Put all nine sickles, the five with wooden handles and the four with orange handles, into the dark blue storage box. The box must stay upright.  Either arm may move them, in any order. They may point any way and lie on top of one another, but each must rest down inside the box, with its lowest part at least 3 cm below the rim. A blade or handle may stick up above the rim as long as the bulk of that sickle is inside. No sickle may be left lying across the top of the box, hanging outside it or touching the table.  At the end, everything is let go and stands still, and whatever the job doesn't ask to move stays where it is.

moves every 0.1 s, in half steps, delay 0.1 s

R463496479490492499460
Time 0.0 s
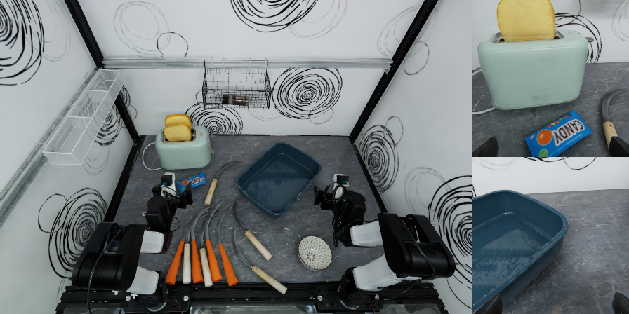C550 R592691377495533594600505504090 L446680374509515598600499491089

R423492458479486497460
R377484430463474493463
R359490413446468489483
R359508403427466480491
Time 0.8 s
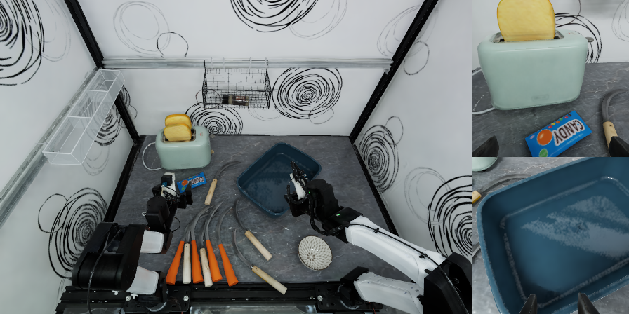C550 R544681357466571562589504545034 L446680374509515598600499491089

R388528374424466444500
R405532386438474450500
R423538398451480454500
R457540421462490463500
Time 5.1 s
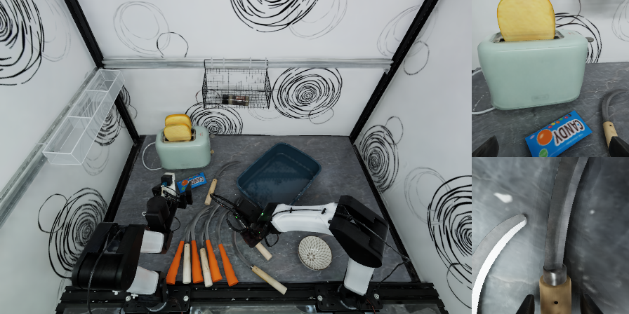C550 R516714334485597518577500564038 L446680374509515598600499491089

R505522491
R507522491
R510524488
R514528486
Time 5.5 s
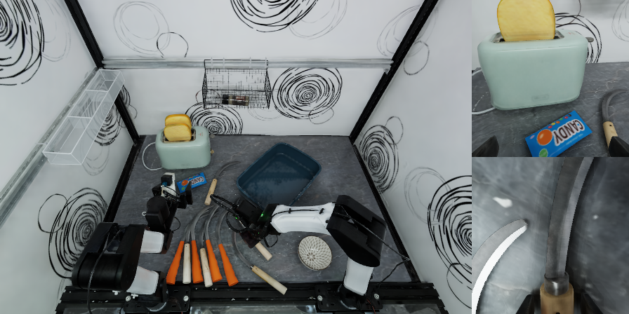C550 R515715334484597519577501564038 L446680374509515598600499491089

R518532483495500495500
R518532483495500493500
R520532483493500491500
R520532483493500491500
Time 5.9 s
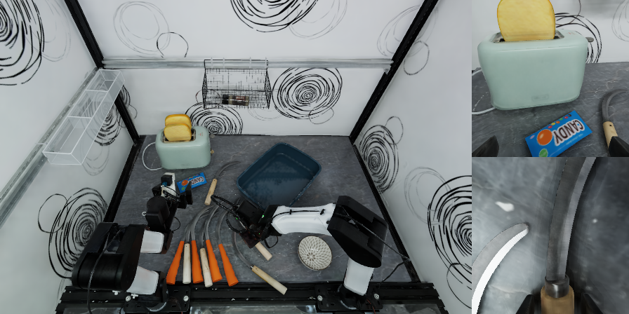C550 R514715335482596521577501564038 L446680374509515598600499491089

R522532481493500491500
R522532481493500491500
R522532481492500489500
R522532481490500489500
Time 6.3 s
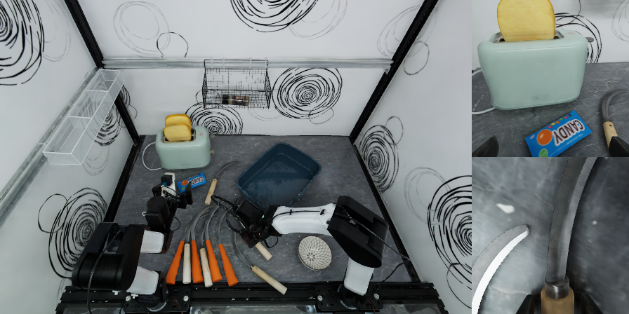C550 R514715335481596521577501564038 L446680374509515598600499491089

R522532481490500489500
R520530481490500489483
R518528483492500489483
R516526486490500489469
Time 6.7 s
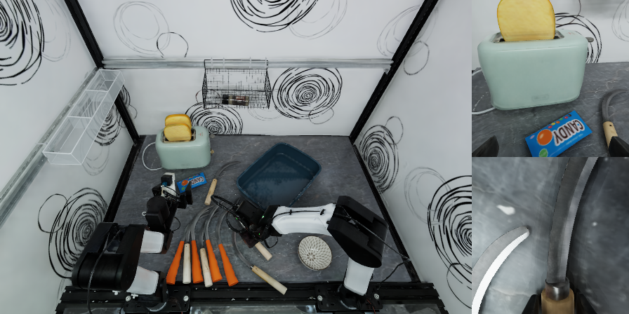C550 R514715335481596522577501564023 L446680374509515598600499491089

R516524486490500487477
R505492495490500487478
R497458506490500489478
R487404522492506489478
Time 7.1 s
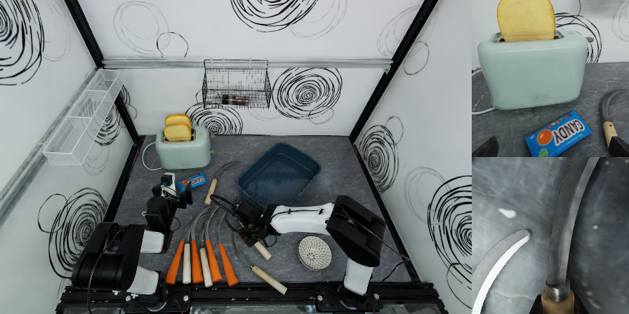C550 R513714336482596520577501564022 L446680374509515598600499491089

R477360536495508493490
R509354565497532490490
R554376583496552486490
R618438595493574479490
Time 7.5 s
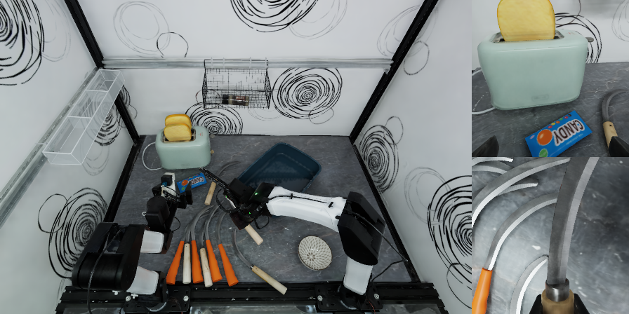C550 R505692345479595523581503559022 L446680374509515598600499491089

R651484600492586475490
R659510599492592475490
R647508601497592478490
R638500608502592484490
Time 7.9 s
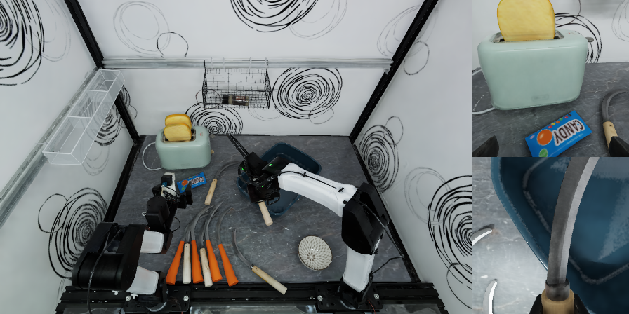C550 R525688363497597525598498520022 L446680374509515598600499491089

R637494612504592485490
R620542594502586484490
R601588573500578484490
R563618532498552484490
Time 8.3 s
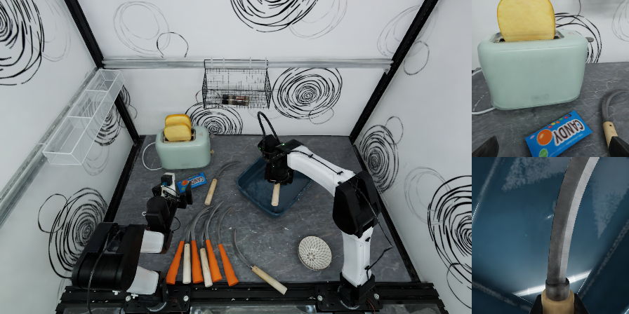C550 R548693384516596523595492469022 L446680374509515598600499491089

R530618510501530490490
R512586502503514494490
R505558507508508497490
R500538514508504497490
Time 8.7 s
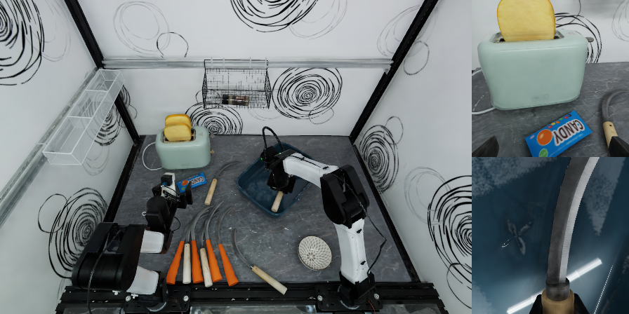C550 R551710384521596518590489458022 L446680374509515598600499491089

R503532508505502495490
R506530503503502494490
R510530499501502492490
R513534490499502492505
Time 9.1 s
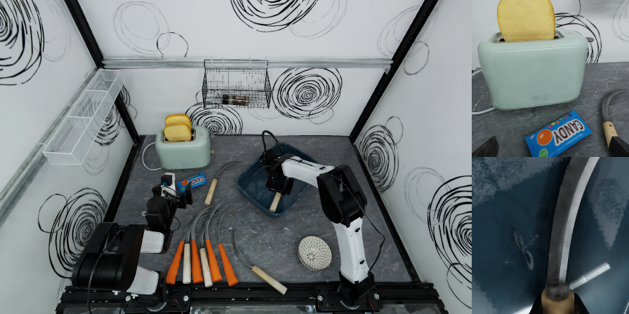C550 R550713385519596521590491458022 L446680374509515598600499491089

R514542484499502492500
R516542482497502492500
R514542482495502493500
R514542482493502491500
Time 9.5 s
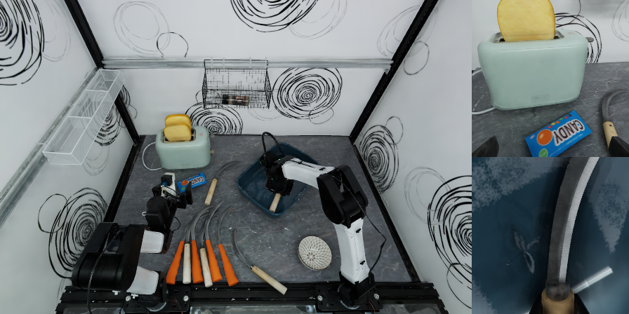C550 R550714385519595524590492457022 L446680374509515598600499491089

R514542482493502491500
R516542482493502491500
R514542482491502491500
R514542482491502491500
R516542482491502491500
R512524488491502491514
R509506495491502491509
R509476493491502493505
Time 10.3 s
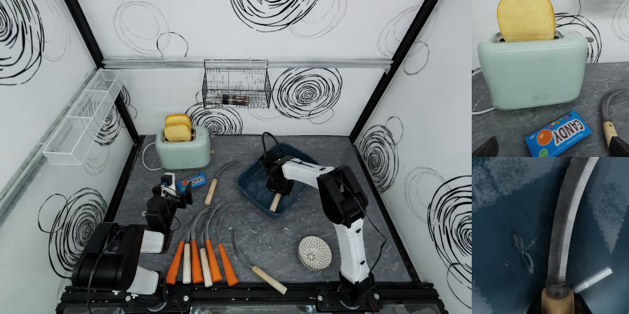C550 R550714386520595524590491457033 L446680374509515598600499491089

R507446491491502493500
R505392477493490495508
R499348466494480497508
R486348415496460499505
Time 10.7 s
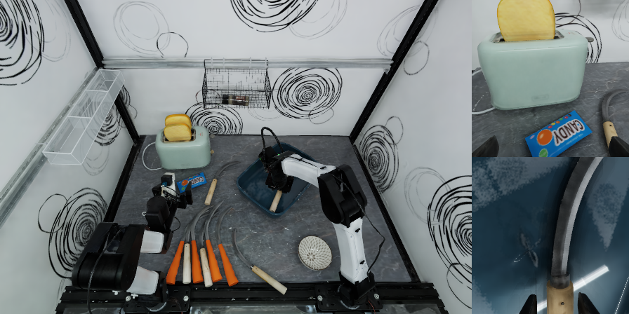C550 R550708386521595523590490458036 L446680374509515598600499491089

R470360373496442503500
R458418328494424501500
R454468315490416499500
R455498321490412499500
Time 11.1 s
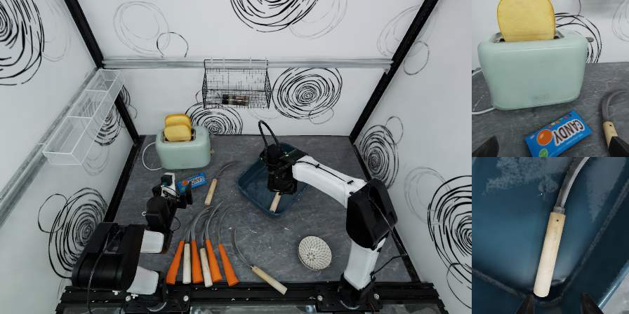C550 R544688367511595528599493485039 L446680374509515598600499491089

R449502336492412503500
R444496344495410507500
R442492345497410508500
R443496340495412507500
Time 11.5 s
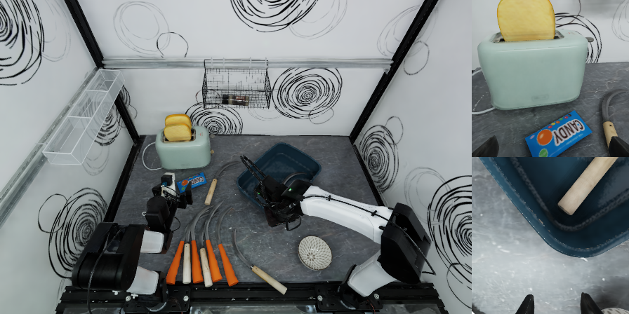C550 R536690339498597525595494531039 L446680374509515598600499491089

R445498336495416505500
R450522341495424505500
R455546349494432503500
R474572399494452503500
